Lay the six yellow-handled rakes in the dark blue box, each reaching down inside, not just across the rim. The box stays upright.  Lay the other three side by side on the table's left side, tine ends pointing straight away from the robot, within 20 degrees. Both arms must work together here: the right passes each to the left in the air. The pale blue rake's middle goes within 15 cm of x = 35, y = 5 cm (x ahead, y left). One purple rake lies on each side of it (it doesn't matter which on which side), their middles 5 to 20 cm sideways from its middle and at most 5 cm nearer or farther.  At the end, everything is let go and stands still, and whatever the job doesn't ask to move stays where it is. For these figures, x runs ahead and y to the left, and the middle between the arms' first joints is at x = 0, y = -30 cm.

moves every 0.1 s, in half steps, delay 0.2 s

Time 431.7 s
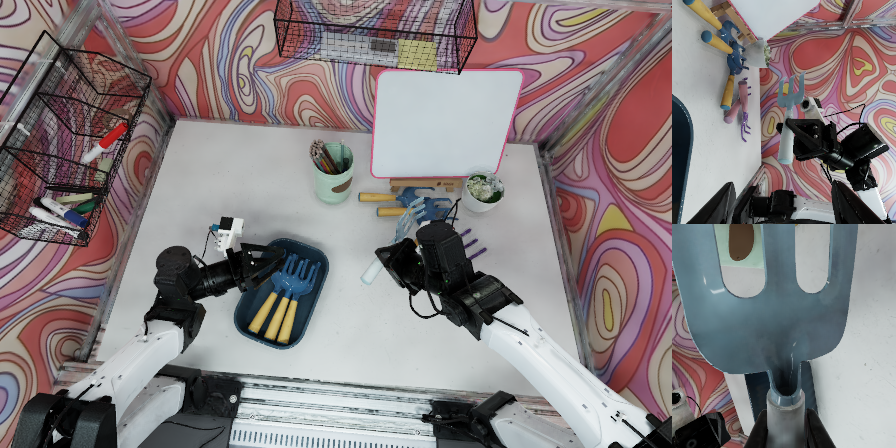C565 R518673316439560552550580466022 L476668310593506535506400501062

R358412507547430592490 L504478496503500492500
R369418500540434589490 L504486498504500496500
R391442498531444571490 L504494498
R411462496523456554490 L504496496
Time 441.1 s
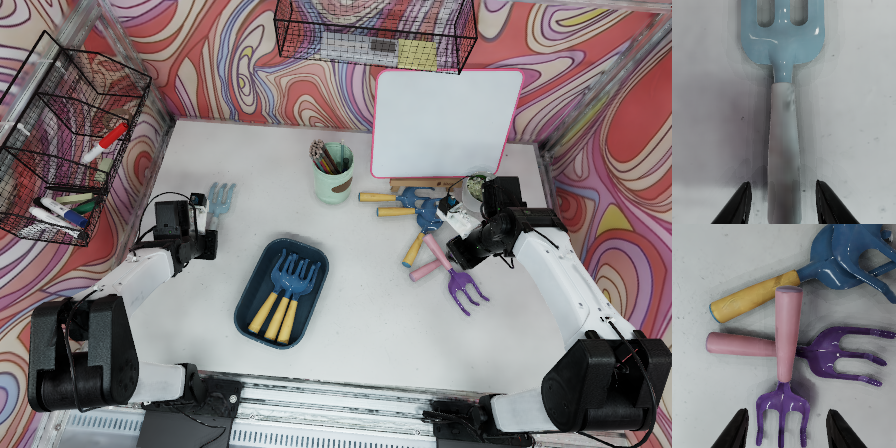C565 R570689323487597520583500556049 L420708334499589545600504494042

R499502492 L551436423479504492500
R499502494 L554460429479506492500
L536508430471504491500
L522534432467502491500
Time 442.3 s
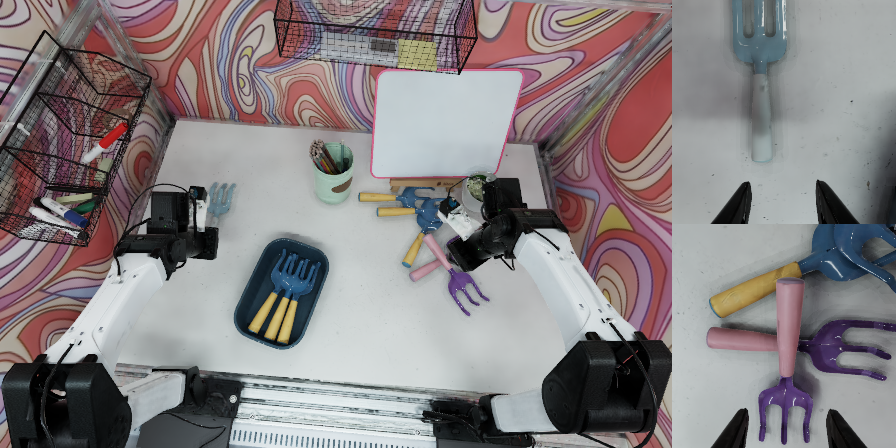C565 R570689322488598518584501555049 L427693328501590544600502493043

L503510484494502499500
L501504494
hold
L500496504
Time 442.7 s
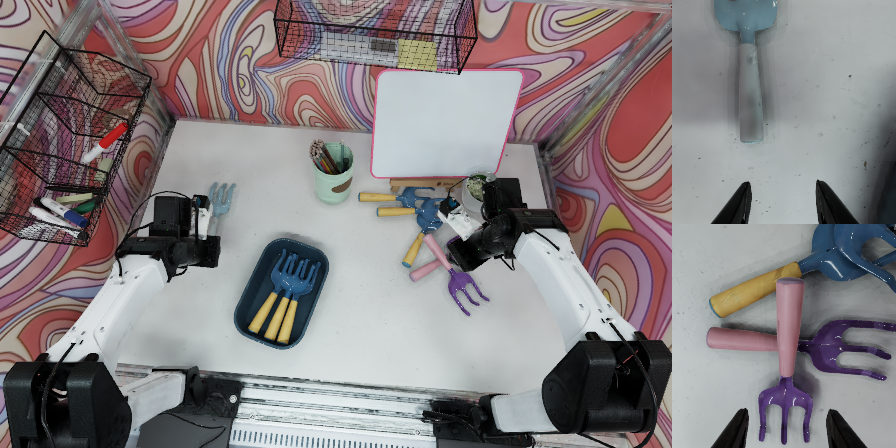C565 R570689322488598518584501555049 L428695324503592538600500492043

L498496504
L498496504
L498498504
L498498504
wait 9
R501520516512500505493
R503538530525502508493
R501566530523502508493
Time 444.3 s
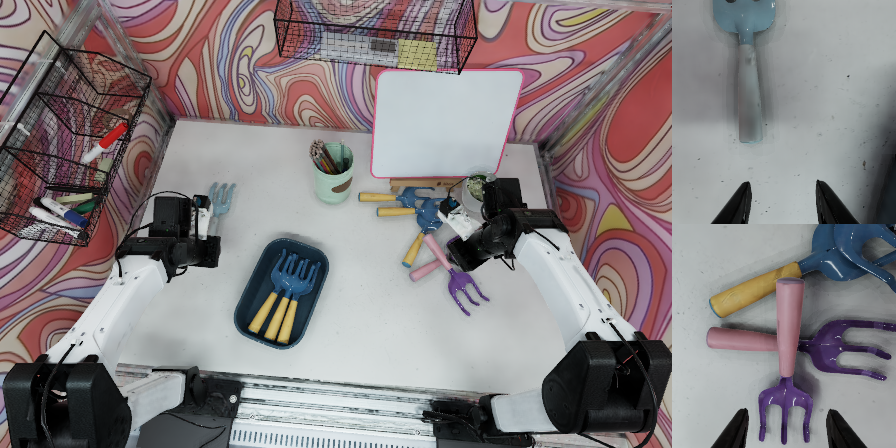C565 R570690322487597519584501555046 L428695325503592539600500491043

R497576534521502506500
R491566537514500503500
R491560533508500501500
R491552529
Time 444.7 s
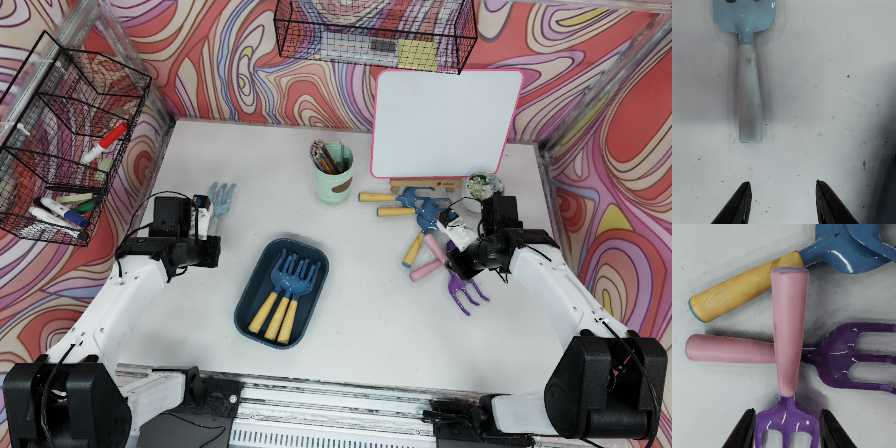C565 R571701321485596524585500553040 L428695325503592539600500491043

R492546519500500502500
R493536513
R493530509496500500500
R493526507
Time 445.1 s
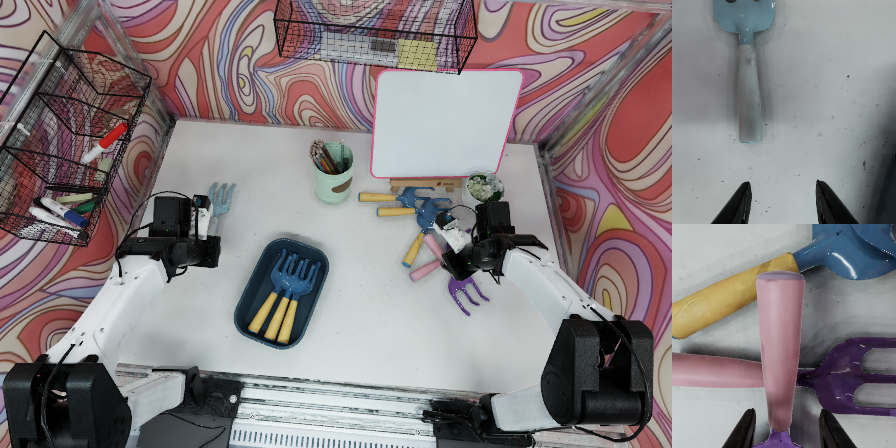C565 R571706323485595526585499553040 L428695325503592539600500491043

R492522505
R492520505
R493516507
R494516505
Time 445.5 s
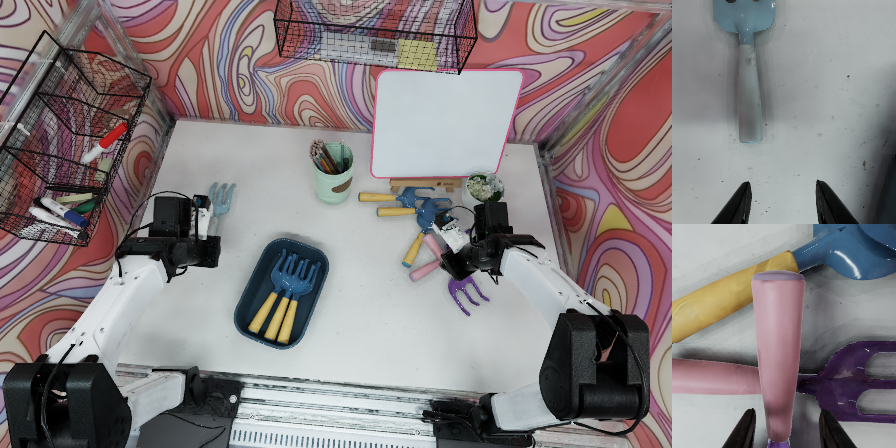C565 R571707324484596525585500553040 L428695325503592539600500491043

R494516505
R494514505
R497506506
R499500506
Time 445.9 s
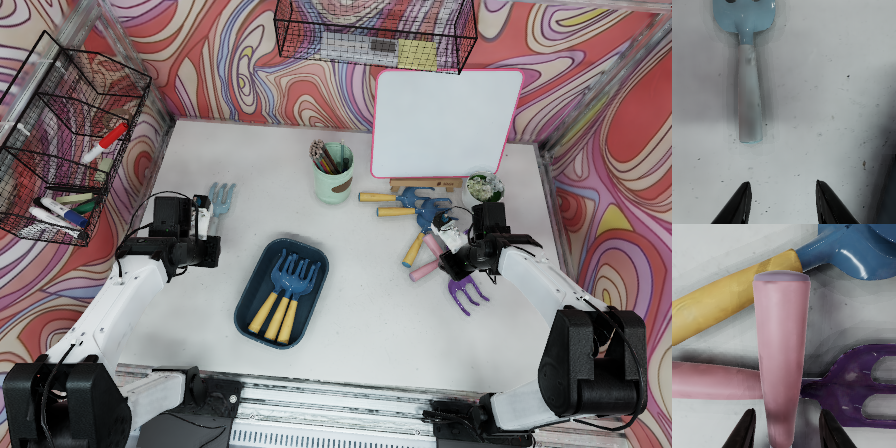C565 R570709323484596524585501553040 L428695325503592539600500491043

R501498506
R502496504
R502496504
R502498504
R500496504
R502498504
R502498502
hold
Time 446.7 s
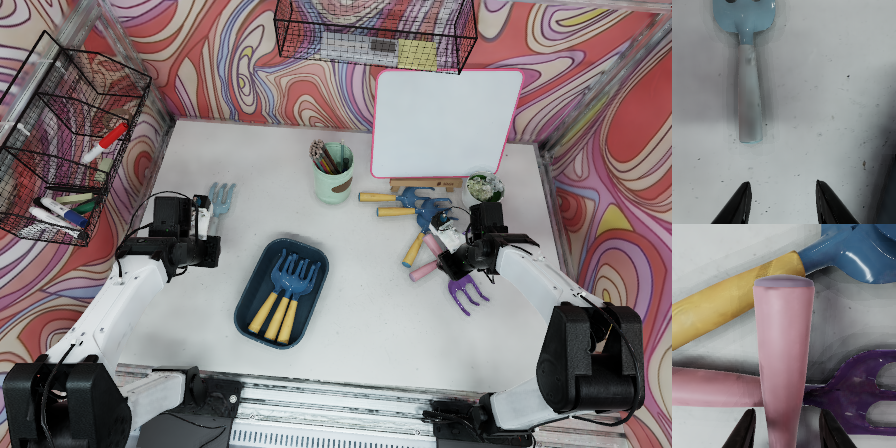C565 R570710324484596524585501553040 L428695325503592539600500491043

hold
R502500498500500500461
R502500498500500500461
R502500498500500500482
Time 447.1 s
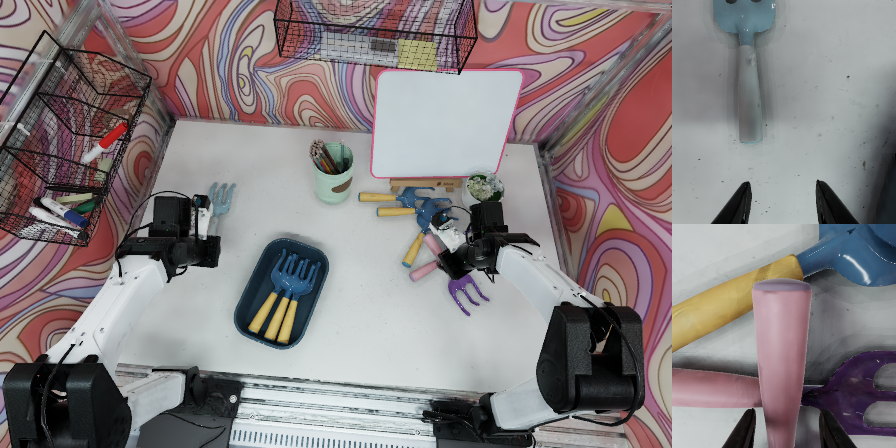C565 R570709324484596524585501553019 L428695325503592539600500491043

R500500498500500500482
R500500498500500500482
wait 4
R501480484494500501490
R501460470486500501490
R501416468486500499490
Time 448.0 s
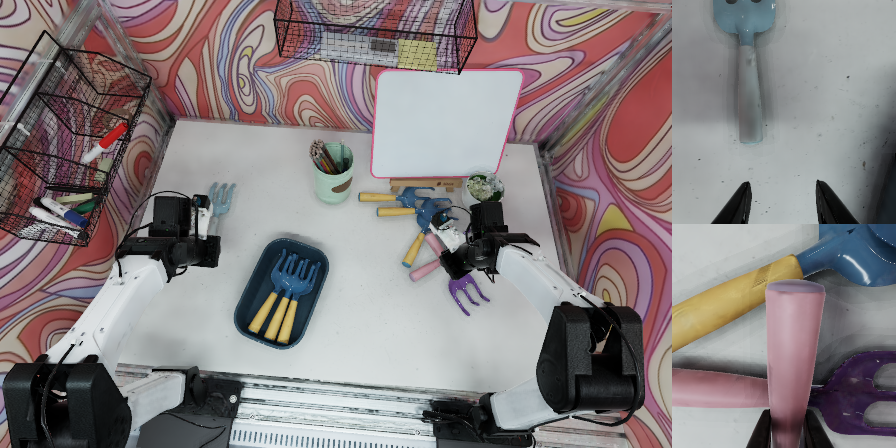C565 R570710324484596524585501553020 L428695325503592539600500491043

R499372472490502501490
R491342489500498498490
R484334497505496493490
R468372503516470478490
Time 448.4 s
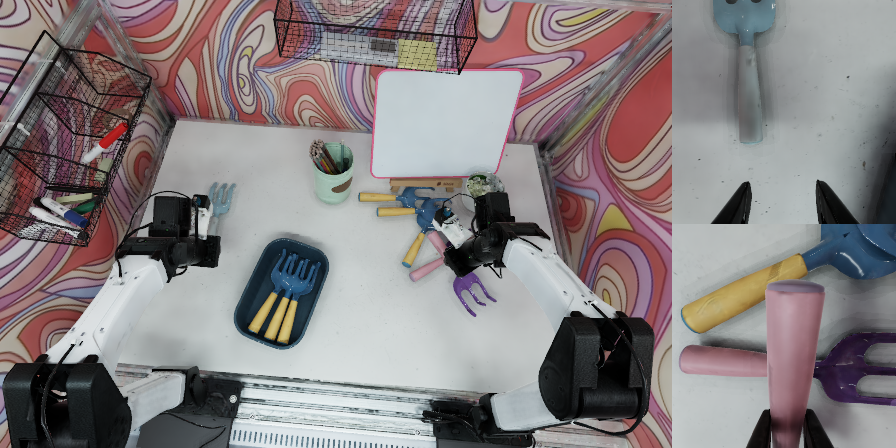C565 R569695324484596521585502553020 L428695325503592539600500491043

R454410502525446464490
R438444498534428455490 L547484484493500465500
R430452504542420454490 L591468468487502429500
R421454513554418459490 L633434460486500389506
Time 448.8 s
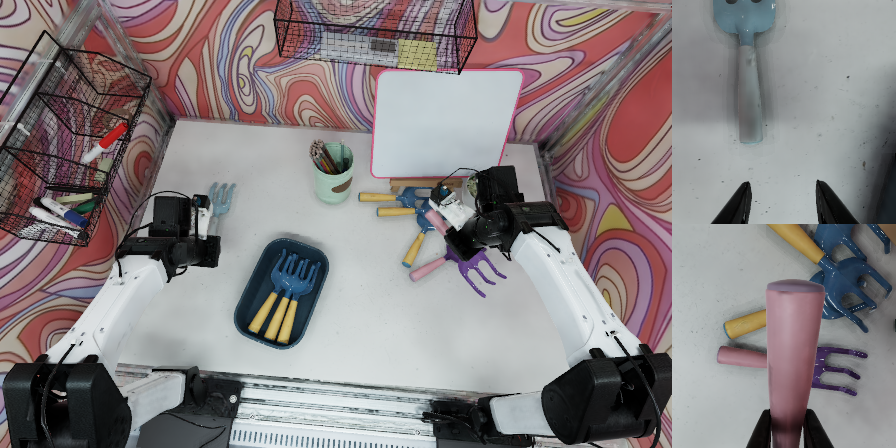C565 R561679326490595530571486569020 L429694325505592539600498491043

R413458516559416462490 L654406452487498363506
R403460519566414470490 L658382453488498352508
R396454522572412477490 L657372456490500350505
R391448520577412489490 L642388451489504362506
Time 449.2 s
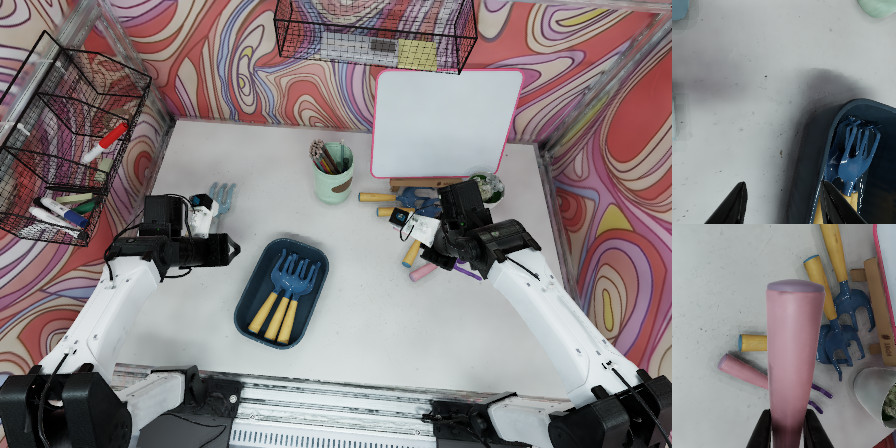C565 R546676325488588545531460586020 L447684322551577537585447493050

R385440519580410497490 L626398450488506375500
R381432517583408508490 L603406458496508396500
R372426510584404518490 L583408466502508415500
R371424500583402527490 L564414472508506429500
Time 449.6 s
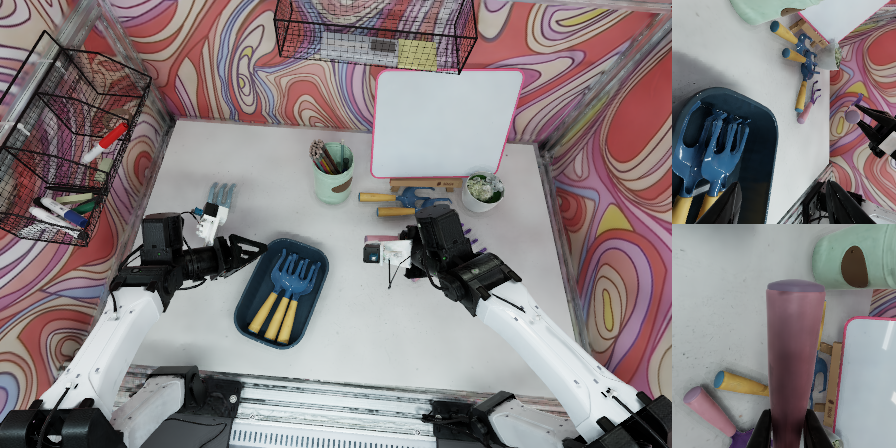C565 R531675324469574560492435575020 L465674315586537536540408499055

R369418492582398535490 L554418473510506439500
R372416484578398543490 L547450470502506452500
R376422479575398547490 L543482466495508462500
R385436472565398550490 L526492476494504474500
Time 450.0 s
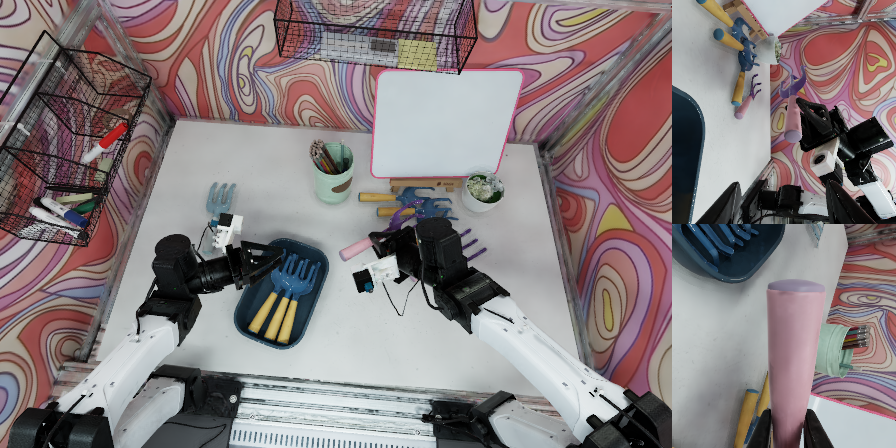C565 R514670323433549556473414544020 L475667311593511534511401500055

R397440469559398555490 L511488485499500484500
R407444468549404556490 L499478494507498489500
R413442474543410556490 L499484492507498493500
R430448486534432545490 L499494490
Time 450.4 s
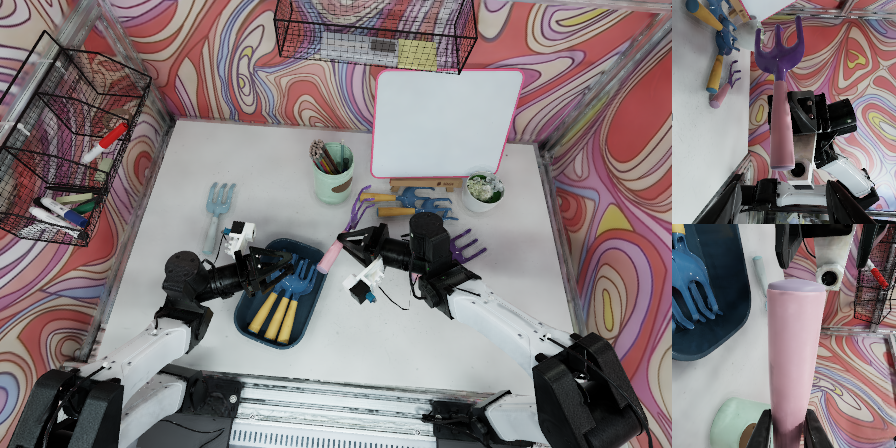C565 R499672321406524526481404518020 L478667309595503532502400504055

R447462497523452534490 L499500490
R473466492516472523490 L499502490
R485468491513482515490 L501500494
R493472489511490509490 L500498496
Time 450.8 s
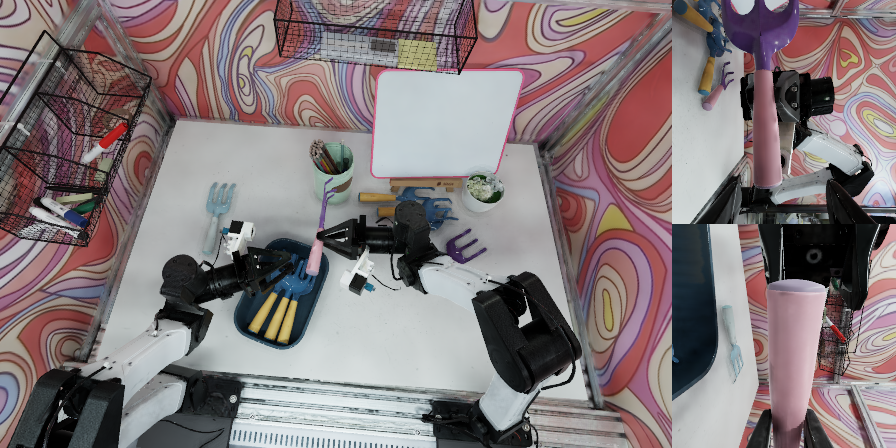C565 R490671323400505502495400506020 L478666308595501532501400503055

R493476491509492507490
R493482495507496505490
R494482497504496504490
R494486499504498504490
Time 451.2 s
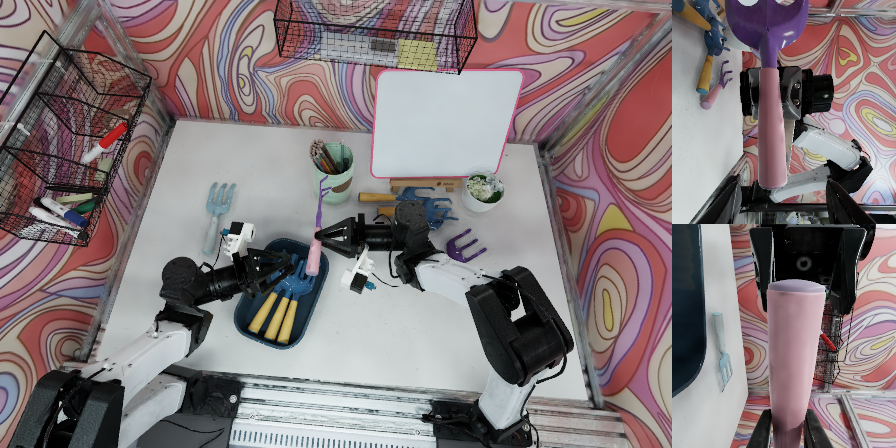C565 R490669322400502499498400503020 L478666308595501532500400502055

R496492498
hold
hold
R500504500
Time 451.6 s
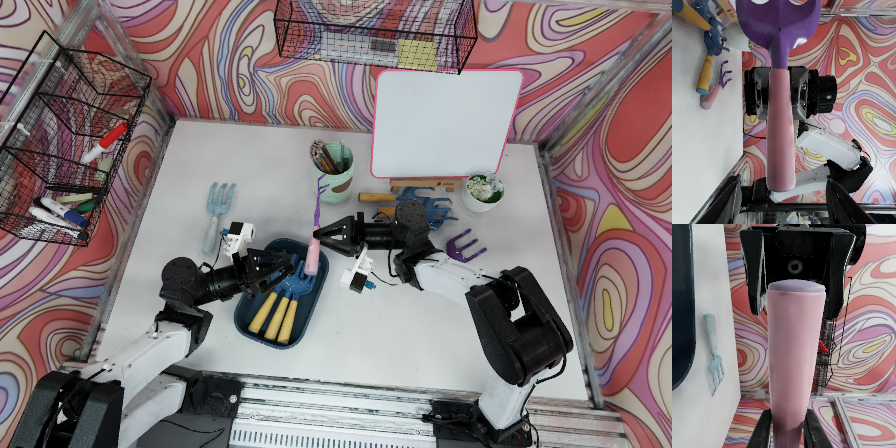C565 R489666322400500498499400501020 L478666308595501532500400502055

R500504500
R500504500
R500504500
R500504500
R500504500
R500504500
R500504500
R502504500
R502504500
R502504500
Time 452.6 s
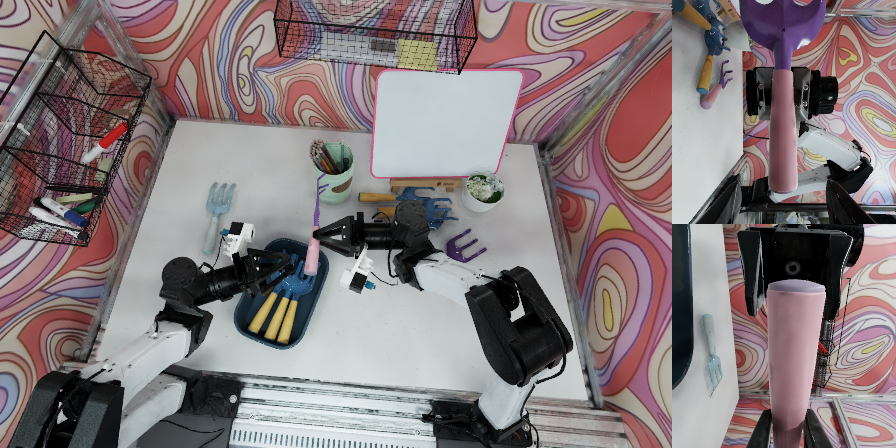C565 R489666322400500498500400501020 L478666308595501532500400502055

R502504500
R502504500
R502504500
R502504500
R500504500 L515498513502498500500
R500504500 L528494526504494500500
L547494534504494500494
L554482541510494499494
L552474539512494497500
L547474534512496497500
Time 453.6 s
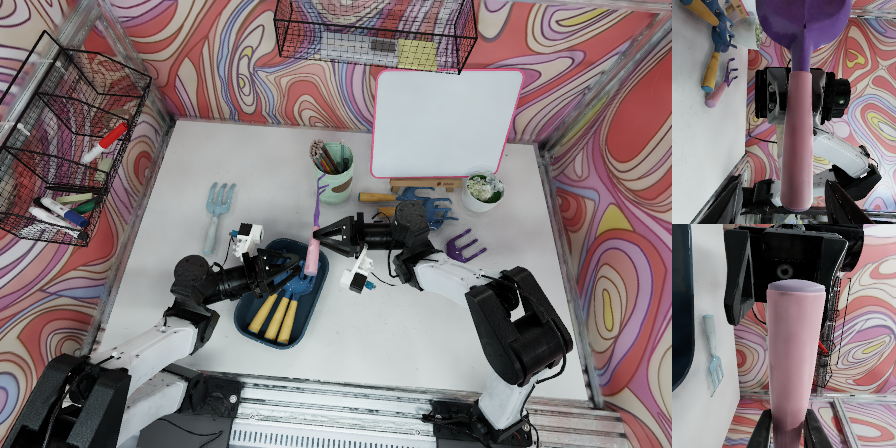C565 R489667321400501498499400501020 L484669309595504532502400506051

L538478525510498497500
L532480519508500497500
L520480516508500497460
L511480513508500497460
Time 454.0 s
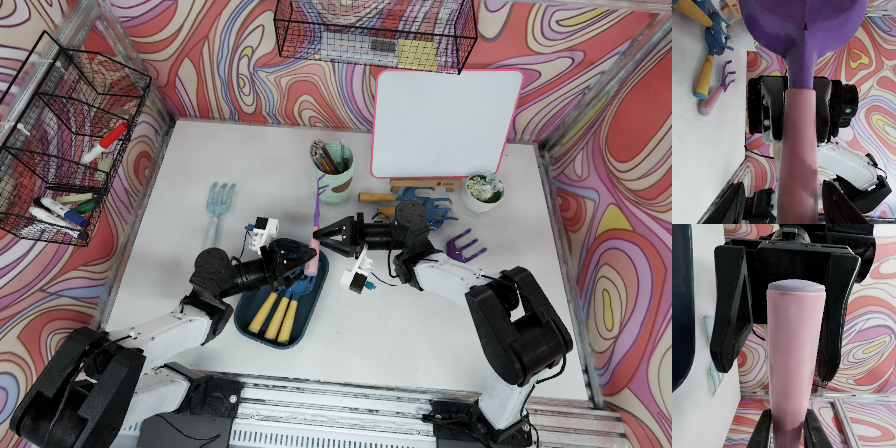C565 R489667321400501498499400501020 L491668312595504532503400505050

L507482511508500497468
R500496500 L507488509506500497477
R500496500 L507488509506500497478
R500494500 L507488509506500497478
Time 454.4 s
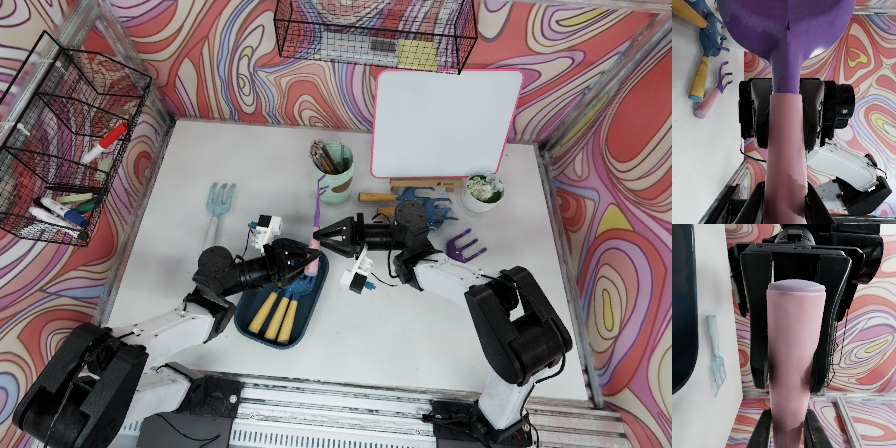C565 R489667322400501498499400502020 L491667312595503531502400504024

R500494500 L505488510
R498494498 L505488508
R496496496 L503488506
R496494496 L500488504
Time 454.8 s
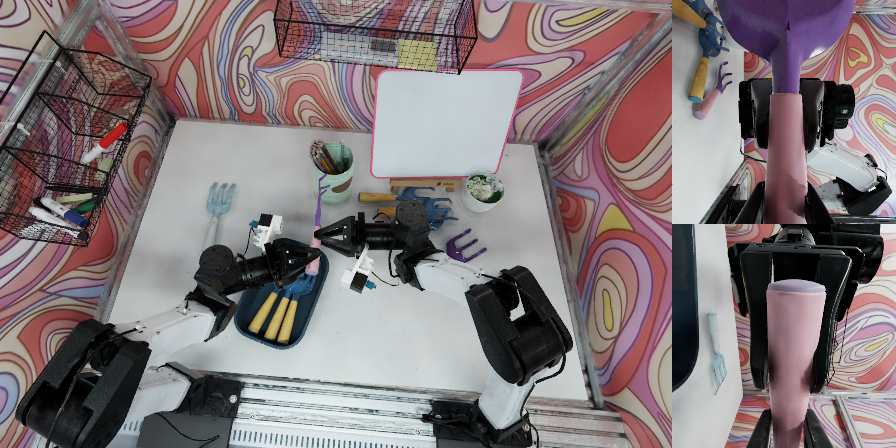C565 R490668322400501499499400502020 L492668313595503531502400503023

R495496494 L500488504
R495496494 L500488504
R495496494 L500488504
R495496494 L500488504
R500498496500498500530 L500494502502500500490
R504500498500498500530 L500502500500502500490
R508500495500498500524
R516500499502498500500 L499512494
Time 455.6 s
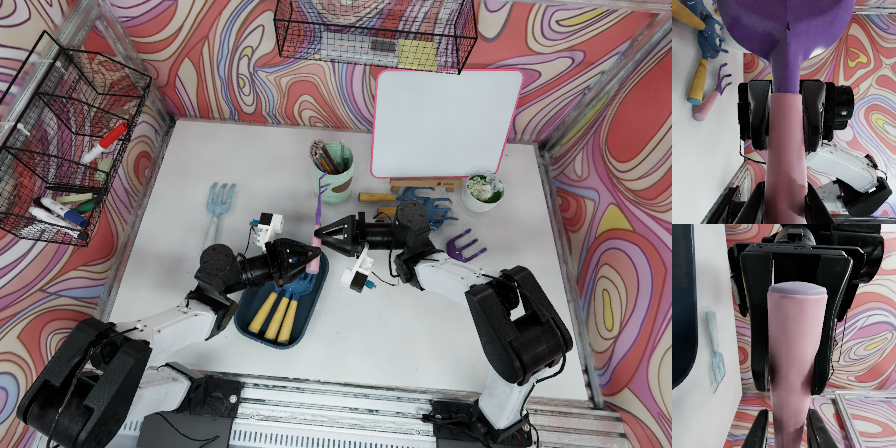C565 R489667322400501498499400502048 L492666314595502532501400502023

R546502502496498500500 L497512492
R579504503492500499500 L497510492
R605512510459514496500 L479546488490506525490
R618512519431526492500 L458584484484510550490
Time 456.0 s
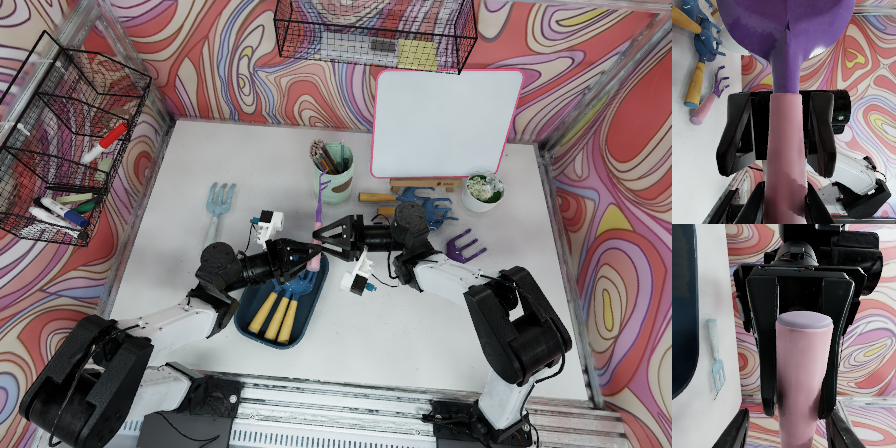C565 R492669320400501496498400504048 L492666314595502532501400502023

R601508511403538493500 L437588488486510564490
R583510506383546491500 L426580487490512567490
R573522503365556492500 L414582484491512575490
R569534508357564493500 L406586479489514581490
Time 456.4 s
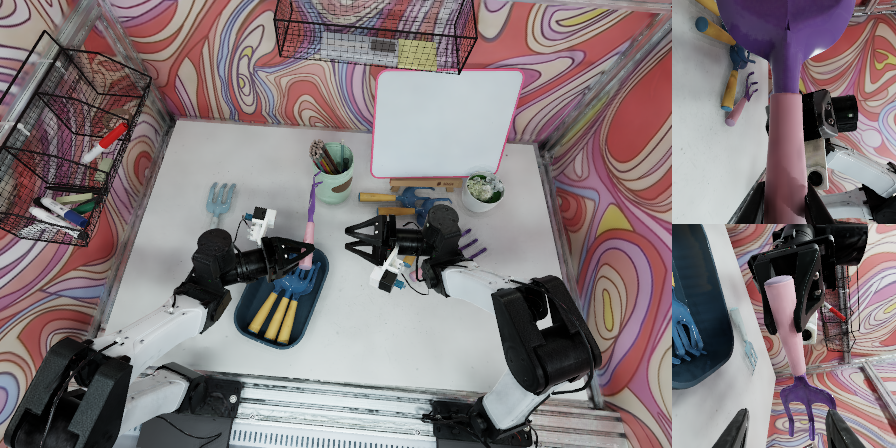C565 R508671322401506511498408539048 L485671318591523534524403499023

R575548509351572494500 L384588487491512595490
R581556509349578494500 L365586496494510607490
R583560504351584496500 L352588508494506615490
R584560498355588495500 L344590512493502617490
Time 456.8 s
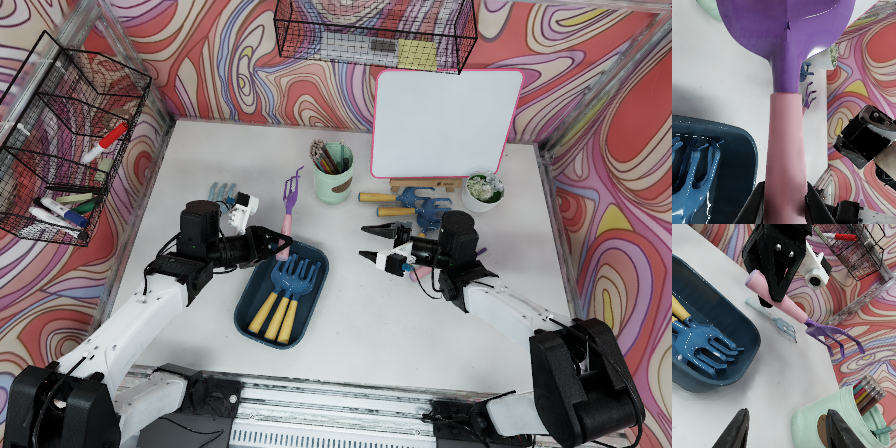C565 R516673323407523530515449584048 L471677325575555537561421494023

R590564494355598497500 L349582518494500615490
R598562493357608495500 L354570529500496610490
R598550493371614494500 L382582529502496588490
R598540491383616493500 L410596528504496566490
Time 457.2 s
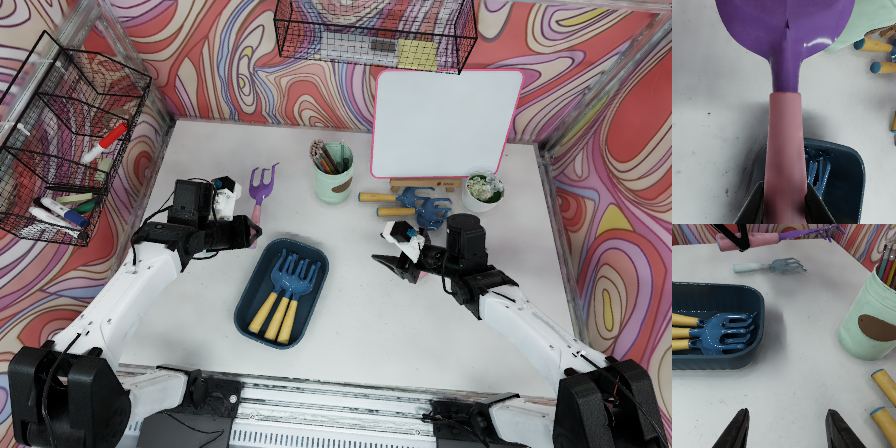C565 R526681322424550541552508585048 L451686334535584542593465492023

R595532487395616492500 L447616509497498536490
R595526485405618489500 L473632488491498515490
R593524485416620484500 L485614473488498505490
R591528484422620481500 L491586471488498501490
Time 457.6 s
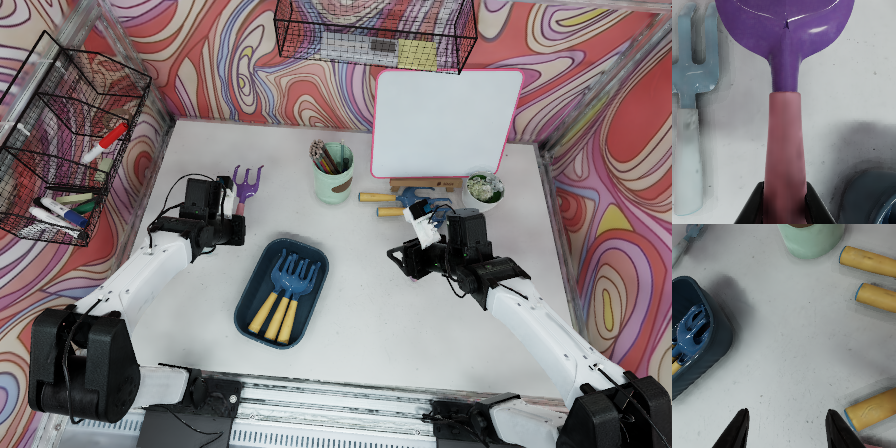C565 R537684322450575543586538534048 L442701338512589543599490492023

R591536482430620476500 L494554474492498501490
R595534479435620472500 L494542476492498499490
R593528479447620467500 L493538470490498499520
R593522479454618462500 L493538465486498499520
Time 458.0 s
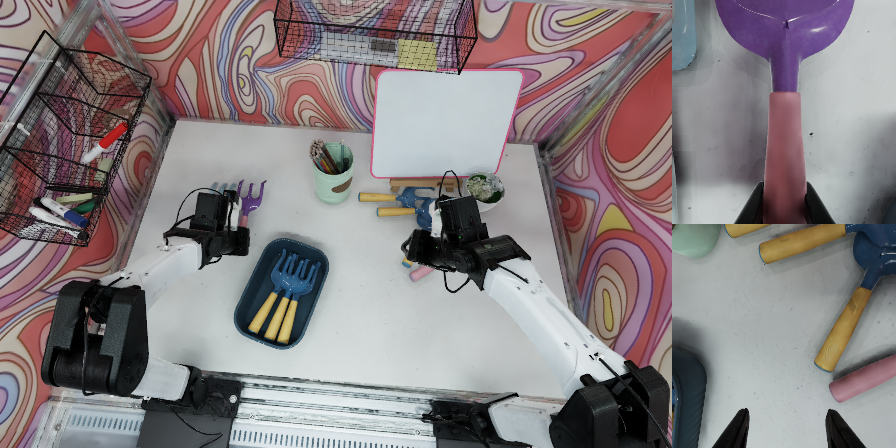C565 R546687322478591534590532472048 L441709337512590542599491492023

R587518480464610459500 L494534456482498500518
R583516482472602458500 L493534448478498500500
R565512488479574466500 L490512439472498501500
R549508491485552473500 L486492431470500501500
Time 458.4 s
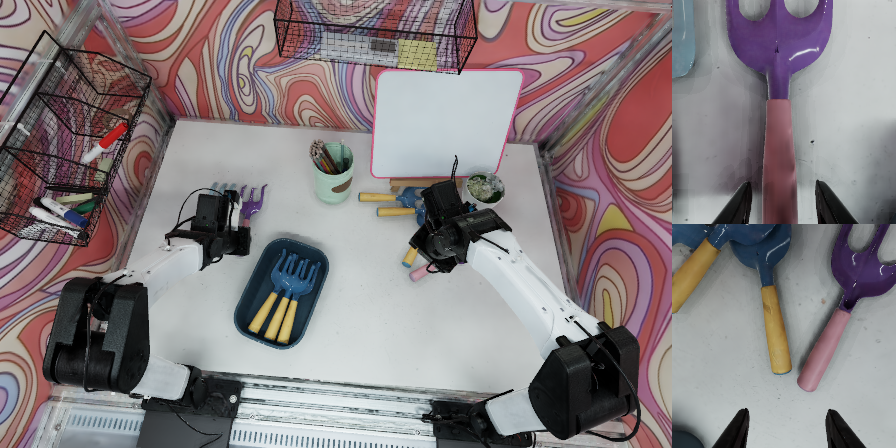C565 R554691323506598520567511426048 L441710338512589544599491492042

R539502490488530481500 L481452429472500501500
R533498487491518485500 L476412438482498500500
R529496487493510487500 L476408452490496499500
R525496488493508489500 L478430458494496499500
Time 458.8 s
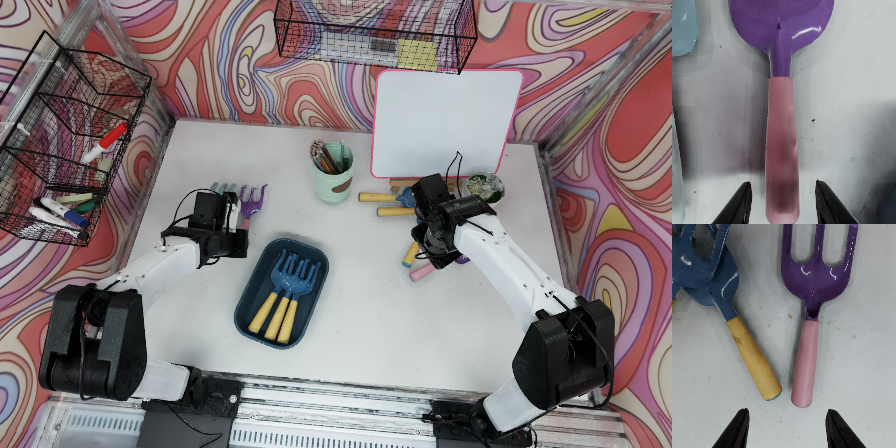C565 R557692324516598514552504415048 L440703335511591539599492491042

R523496490493506491500 L486478453486498499500
R523496490493504491500 L489506451480498498500
R521498490493504493500 L492516455480498498500
R517500492495502494500 L493512463484498497500
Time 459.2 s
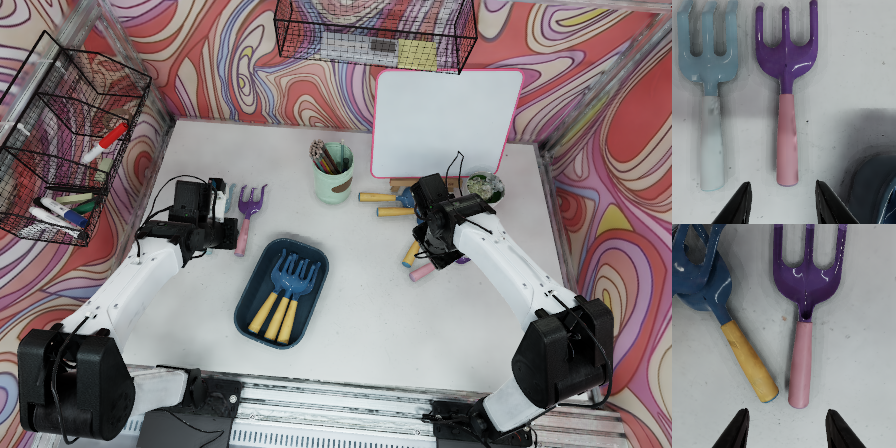C565 R558692323519597513550502414048 L438693334511590543599492491042

R510500495 L495510466486498497500
R506500499 L495510466486498497500
L497508470488498497500
L500506478492498497500
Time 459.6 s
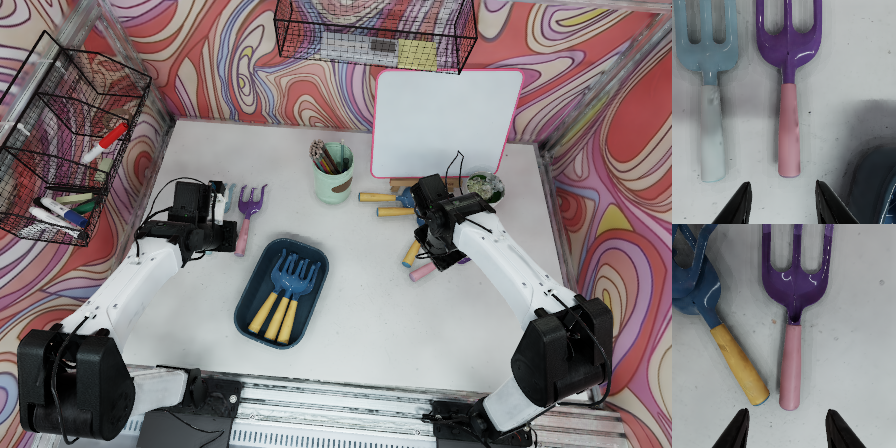C565 R560692322521597511550499413048 L437694333510591540599492492042

L501504484494498499500
L501504490
L499506494
L500504498
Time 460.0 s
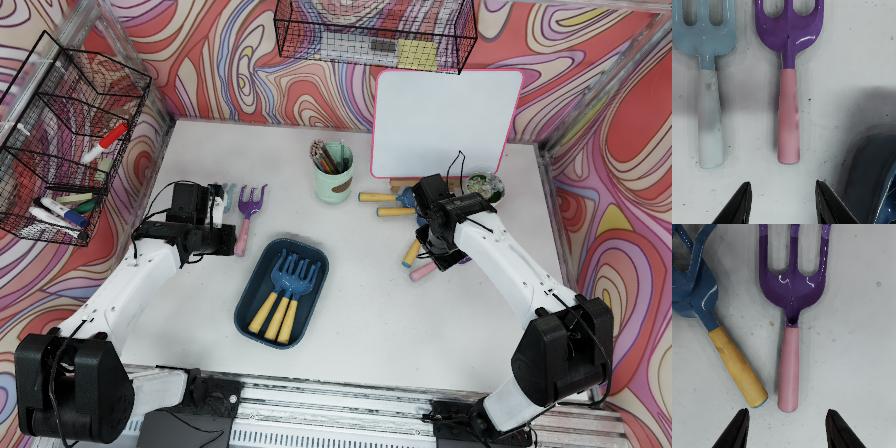C565 R560692322521597511549499413048 L437694330511592537599491492042

hold
hold
R497528510501500510500
R496556520502498520500
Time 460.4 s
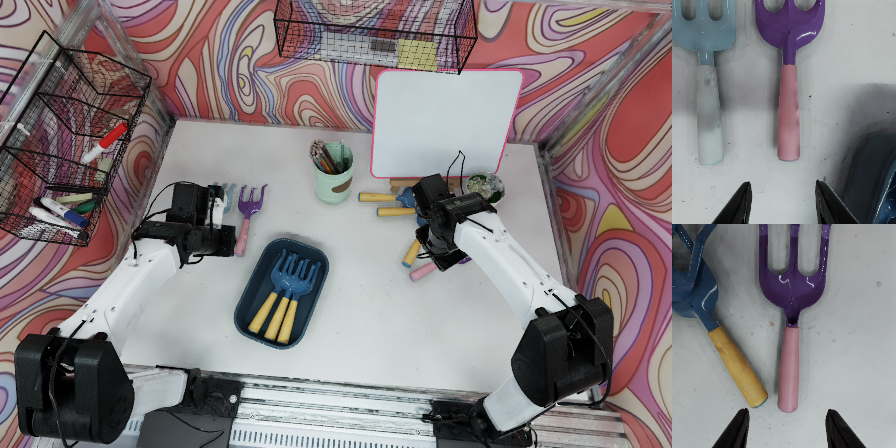C565 R560692322521597511549499413048 L437694330511592537599491493042

R508590517496502524500
R515612507490502527500
R510600499492502519500
R502578498497500512500
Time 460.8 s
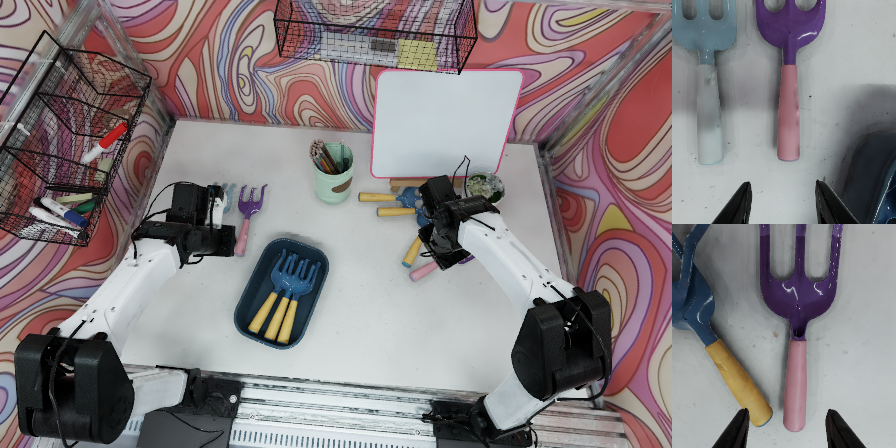C565 R564701324515598508547500412048 L437694330511592537599491493042

R492552501501498508500
R488538499501496506500
R491532495498496504500
R493528487496496504500
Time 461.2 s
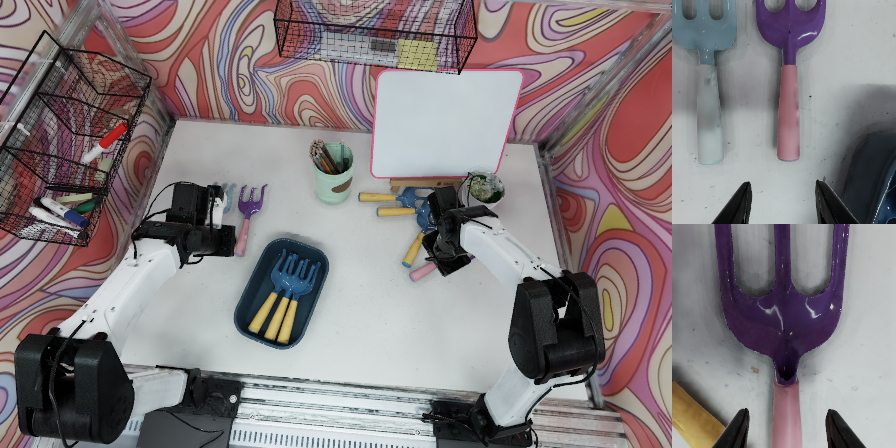C565 R566711324513599506545500411048 L437694330511592537599491493042

R493522487494498505500
R493518487496498504500
R493514487496498504500
R493512489496498504500
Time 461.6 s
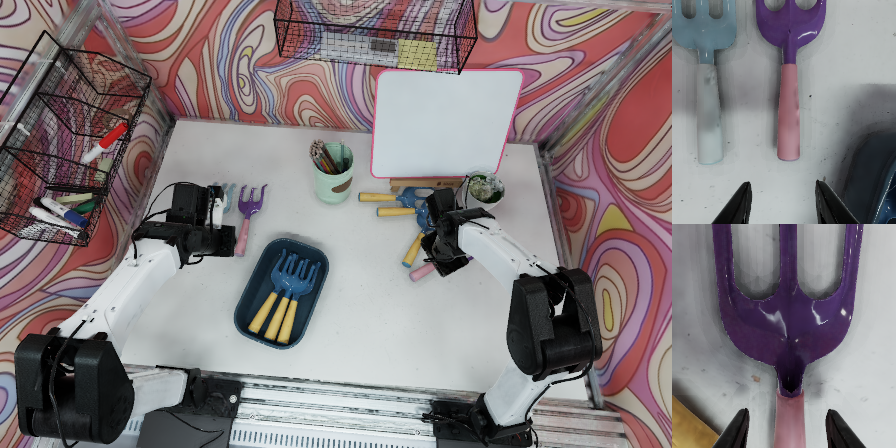C565 R566713324513599506545499411048 L437694330511592537599491493042

R493512487496498504500
R493512487496498504500
R493510489
R493506493
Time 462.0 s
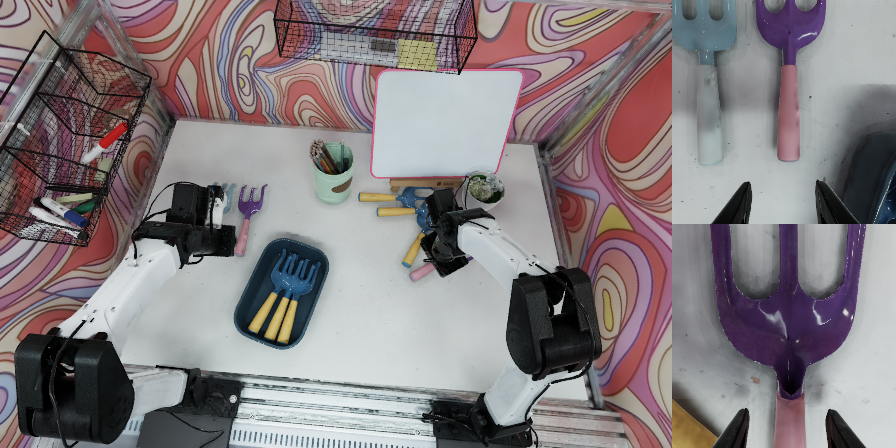C565 R566714324512599505546499411048 L437694330511592537599491493042

R496502498
hold
hold
hold
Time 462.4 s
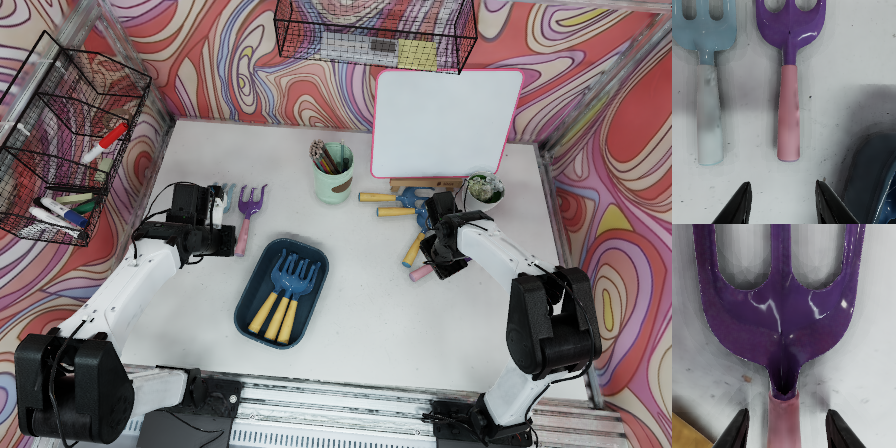C565 R565714323511599505546499411048 L437694330511592537599491493042

hold
R500500500500500500460
R500500500500500500460
R500500500500500500472
R500500500500500500482
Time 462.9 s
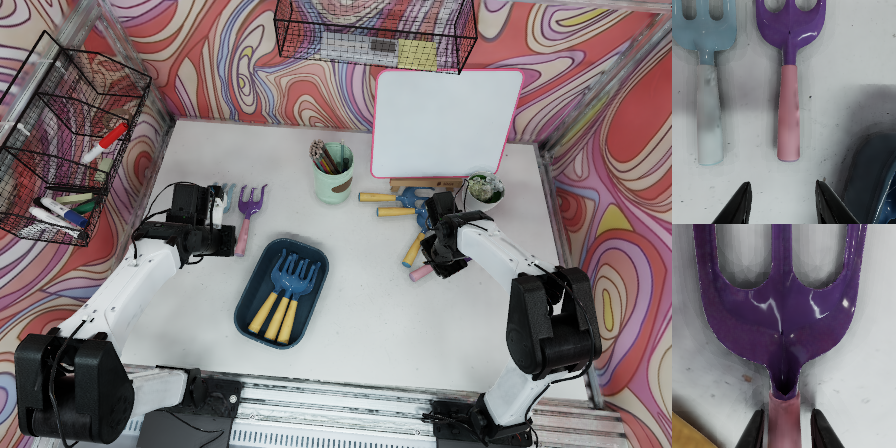C565 R565714323511599505546499411020 L437694330511592537599491493042

R500500500500500500482
R500500500500500500482
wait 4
R503474484494500499490
R505450471486500497490
R507402465484500497490
R505358469486500497490
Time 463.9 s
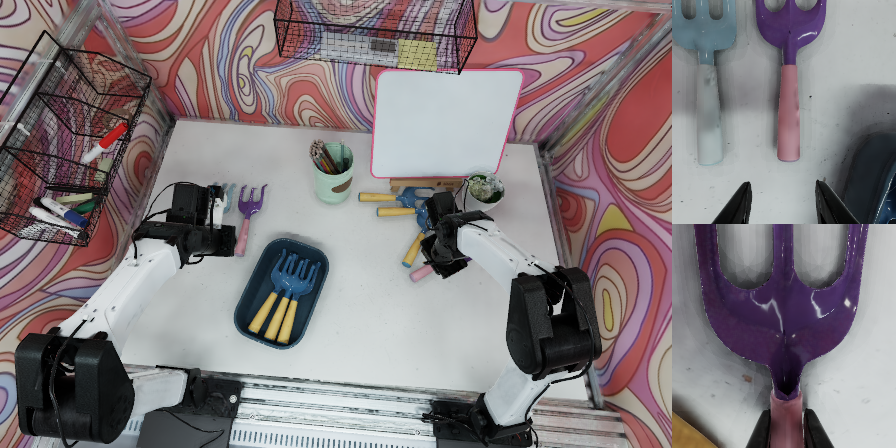C565 R565714321511599502546497411020 L437694330511592537599491493042

R493322495500500500490
R483308508510498503490
R450330523534486517490 L537480485501496470500
R420360529551474529490 L575460469501492442500
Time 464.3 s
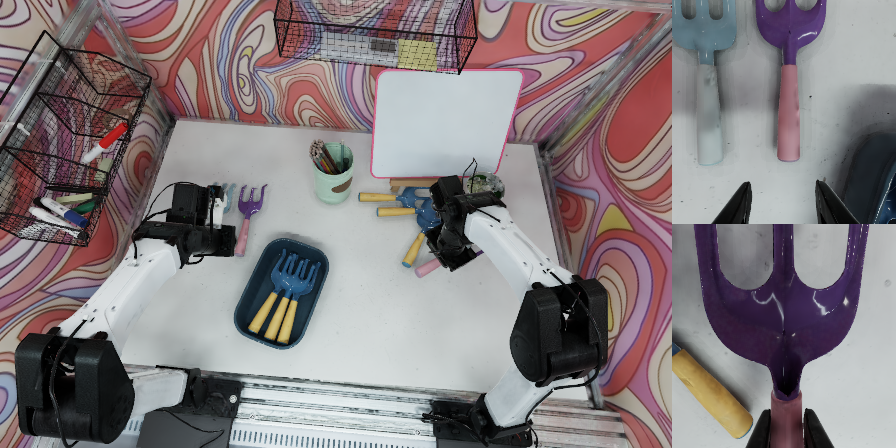C565 R564693323511599501547496412020 L437694330511592537599491493042

R387390520566460544490 L616420451504486409508
R362406527581450555490 L640380445510482389508
R348418524584444565490 L647358442515480378509
R336416529587442574490 L651352442517480374505
